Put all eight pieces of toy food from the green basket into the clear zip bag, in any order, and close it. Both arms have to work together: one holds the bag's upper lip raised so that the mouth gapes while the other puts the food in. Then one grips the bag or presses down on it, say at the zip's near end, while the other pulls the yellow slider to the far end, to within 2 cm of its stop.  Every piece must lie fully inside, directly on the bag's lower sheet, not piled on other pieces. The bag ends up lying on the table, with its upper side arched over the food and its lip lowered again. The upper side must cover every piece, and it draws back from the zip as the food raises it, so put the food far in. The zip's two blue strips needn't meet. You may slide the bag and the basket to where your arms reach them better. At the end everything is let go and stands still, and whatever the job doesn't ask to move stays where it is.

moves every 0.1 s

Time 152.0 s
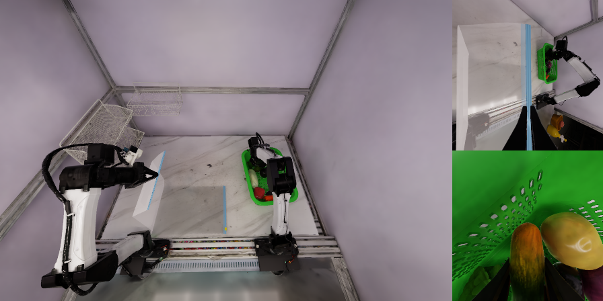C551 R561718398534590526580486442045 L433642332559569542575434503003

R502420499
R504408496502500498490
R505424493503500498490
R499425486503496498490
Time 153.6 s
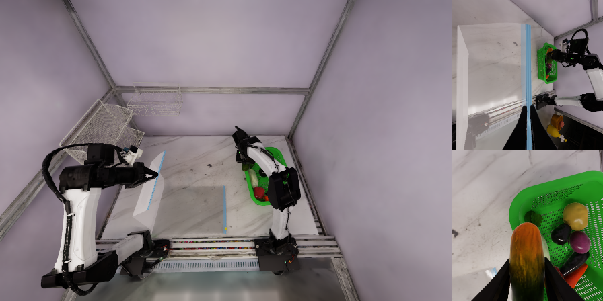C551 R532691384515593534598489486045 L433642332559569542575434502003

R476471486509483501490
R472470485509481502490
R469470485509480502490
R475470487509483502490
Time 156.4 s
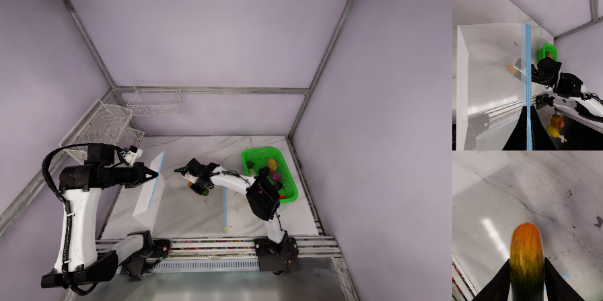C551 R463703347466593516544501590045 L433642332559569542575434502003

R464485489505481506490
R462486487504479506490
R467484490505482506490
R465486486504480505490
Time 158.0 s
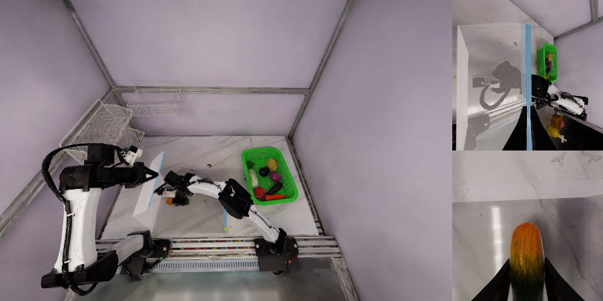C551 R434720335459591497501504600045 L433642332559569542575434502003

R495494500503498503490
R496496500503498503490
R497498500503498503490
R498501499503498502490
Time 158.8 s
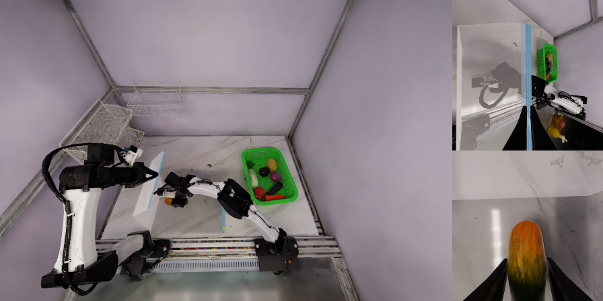C551 R433723336457590498501503600056 L433642332559568542575434502003

R502494498
R500488499503498501500
R500487499503498501500
R500487500502499501500
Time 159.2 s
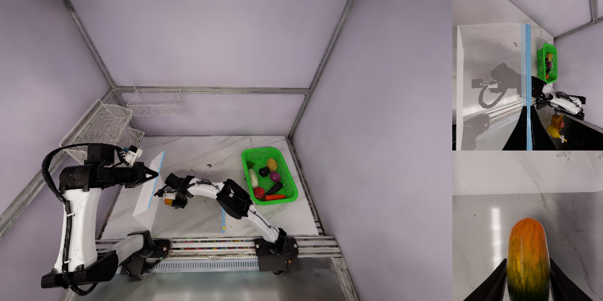C551 R433724335458591497499503600056 L433642332559568542575434502003

R500487501
R500487503
R499487503
R499487504502500502500
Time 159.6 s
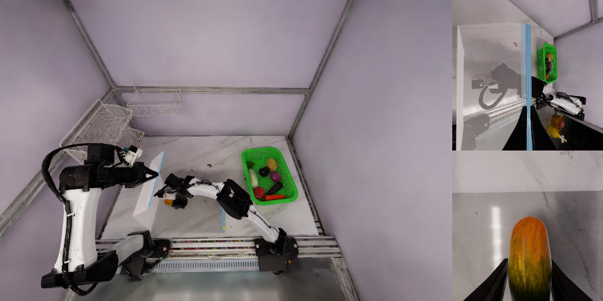C551 R434723334459591497498502600056 L433642332559568542575434502003

R498489503502500503500
R498493503
R499498502
R500503502
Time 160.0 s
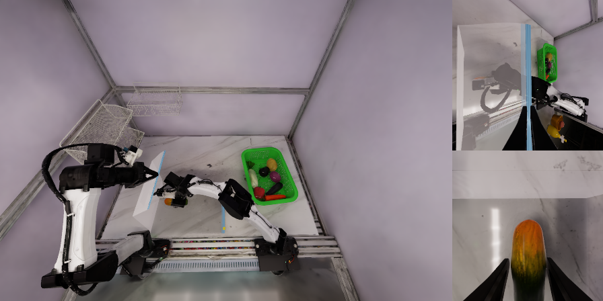C551 R433720335457590498498501600056 L433642332559568542575434502003

R500504502
R499504501
R498502501
R499502501
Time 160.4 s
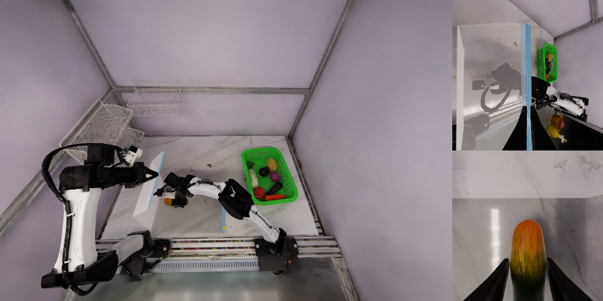C551 R433720335457590498498501600056 L433642332559569542575434502003

R500502501
R500503500
R500503499
R500503499
R501503500
R501502500
R510485500
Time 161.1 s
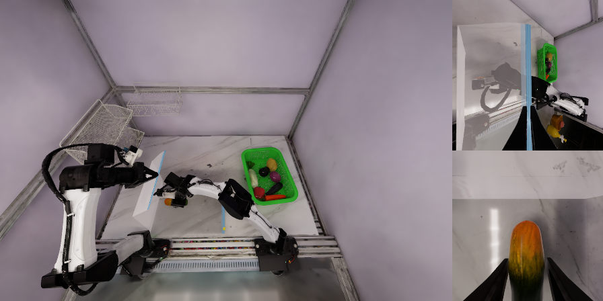C551 R433720335456590499498501600056 L433642332559569542575434503003

R519467500500501499500
R530454501500508499500
R536443504501516500500
R537446505501523501500
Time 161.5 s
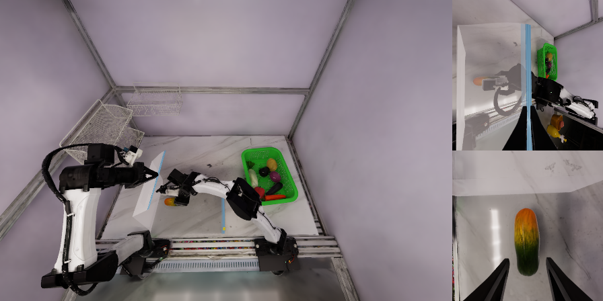C551 R441709335456590503505499600056 L433642332559569542575434503003

R537456505501527500500
R538468506500529498500
R538473506499530497500
R540475507499531498500
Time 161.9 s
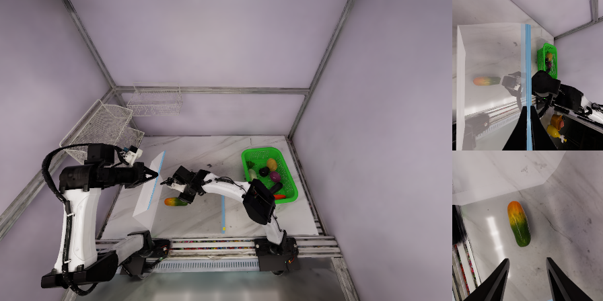C551 R451698336459590515529498596056 L433642332559569542575434503003

R542476507499532498500
R545480508500532498500
R546483510500532498500
R549491510500532498500
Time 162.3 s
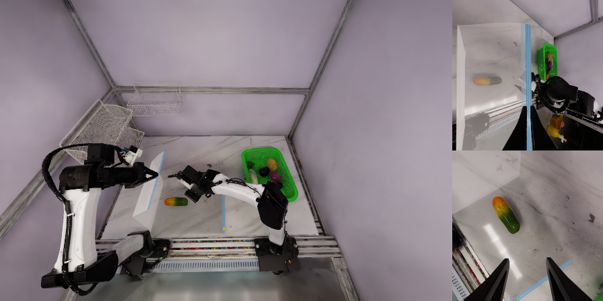C551 R463692337465590526554497584056 L433642332559569542575434503003

R550495510500533498500
R551497510501533498500
R550497510501532498500
R551496510501532499500
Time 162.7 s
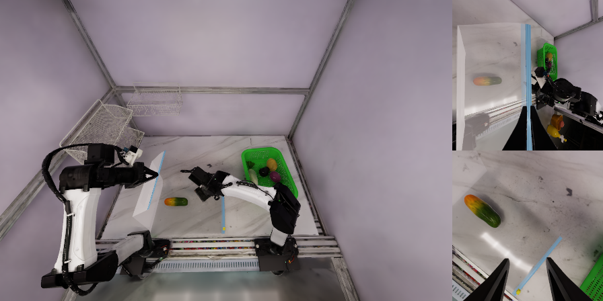C551 R478691339475591534575496566056 L433642332559569542575434503003

R551496510501532499500
R552497510502532498500
R551498509502532498500
R552499508501532497500
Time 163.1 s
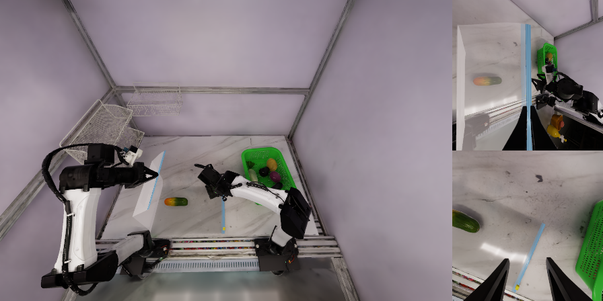C551 R492691341486590541591495542056 L433642332559569542575434502003

R553499508501532497500
R554498508501531497500
R555499507501531496500
R555498506501531496500
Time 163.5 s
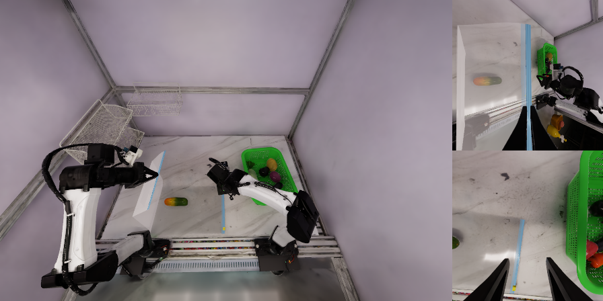C551 R506690344499590543599494514056 L433642332559569542575434502003

R555499504501531496500
R555500503500531496500
R556499503500531495500
R555499503500530495500
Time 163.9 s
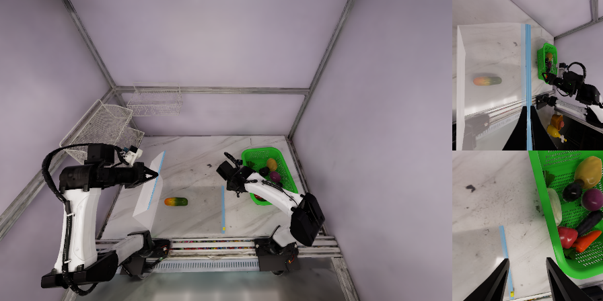C551 R521690347512590541599494485056 L433642332559569542575434502003

R555499502500530495500
R555500500499530494500
R555499500499529494500
R555499500499529494500
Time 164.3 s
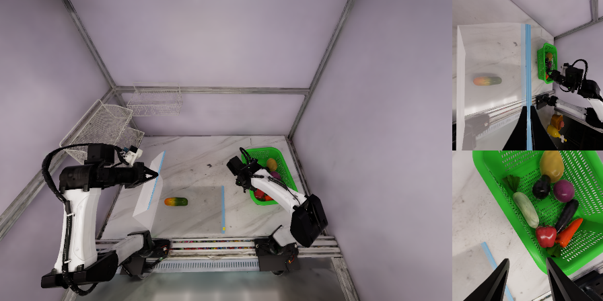C551 R535690349524591535590492457056 L433642332559569542575434502003

R555499499498529494500
R554499498498529494500
R553499498498528494500
R551505499498525494500
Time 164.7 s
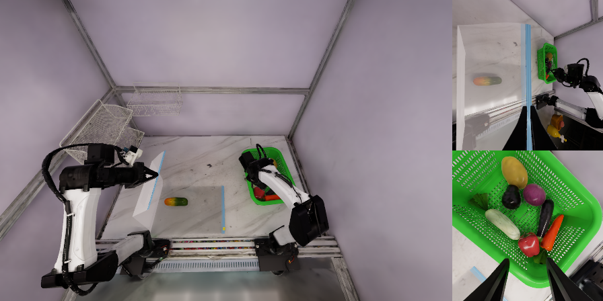C551 R551691350534591526574492433056 L433642332559569542575434502003

R548512501498522494500
R542516501497518494500
R532523501496512495500
R523524503497507495500
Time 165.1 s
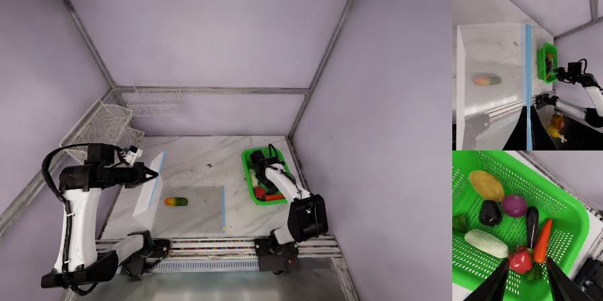C551 R562695351539590518561490421056 L433642332559569542575434502003

R517523503498503496500
R514519504498502496500
R512516504498501496500
R510514503498500496500
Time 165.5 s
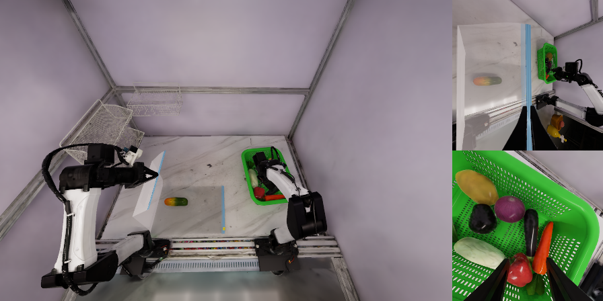C551 R565700352539590518559490420056 L433642332559569542575434502003

R510514501497500496500
R510513500497500496500
R510512500497501496500
R510512500497501496500
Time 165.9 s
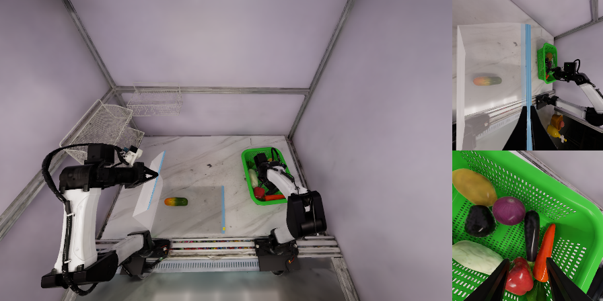C551 R566703353539590519559491420056 L433642332559569542575434502003

R509510499496501496500
R508508498496501496500
R507506497496500496500
R506506496496500496500
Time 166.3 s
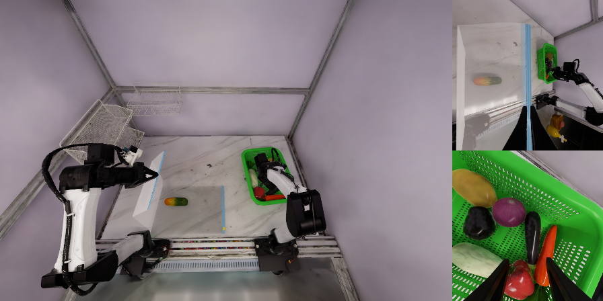C551 R567704354540590519559491420056 L433642332559569542575434502003

R506506496496501496500
R506505496496501496500
R506504496496501497500
R505501496497501497500
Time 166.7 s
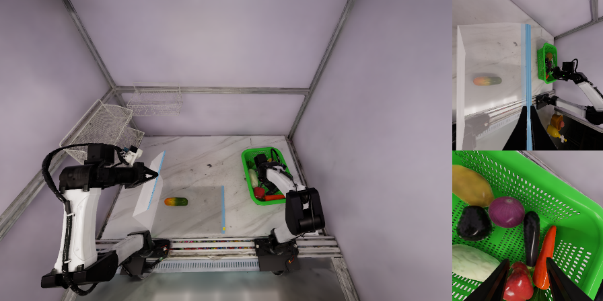C551 R568705353541589517559488420056 L433642332559569542575434502003

R504500497
R502499498
hold
hold
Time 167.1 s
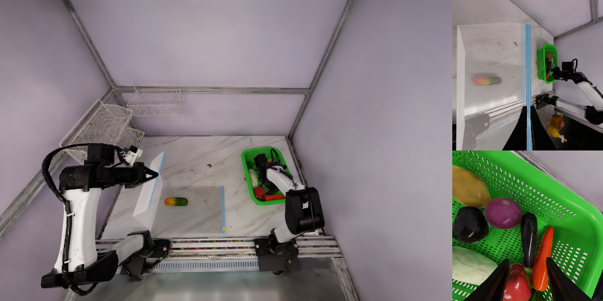C551 R569705353543589516558486420056 L433642332559569542575434502003

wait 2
R499499502
R499499502
R499499502
R499499502
R499499502
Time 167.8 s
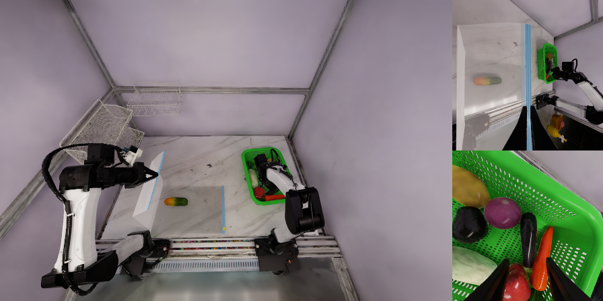C551 R569705352543589516558486420056 L433642332559569542575434502003

hold
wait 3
R496507498
R493514496
R499523497
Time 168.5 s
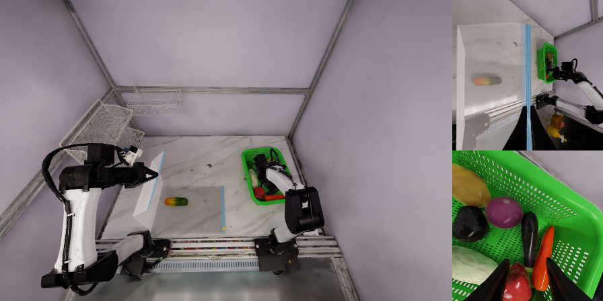C551 R568706353543589516559486420056 L433642332559569542575434502003

R505530498
R510530501
R510525504
R509521506
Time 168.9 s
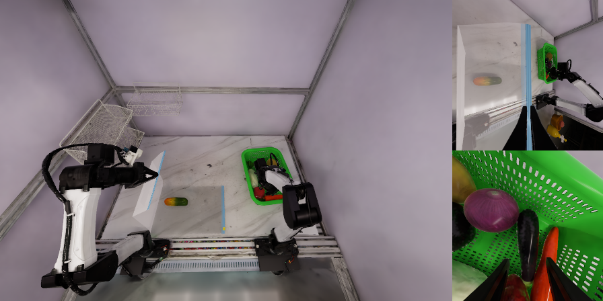C551 R570714352544589514557484420056 L433642332559569542575434502003

R505514505502499501500
R504513503
R503512501
R504514500
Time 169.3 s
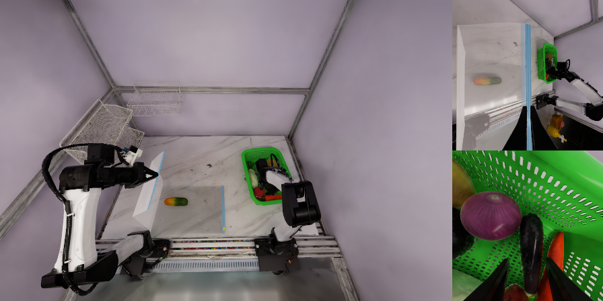C551 R572717354544589516558486420056 L433642332559569542575434502003

R504515499
R504515499
R504514499
R502512498
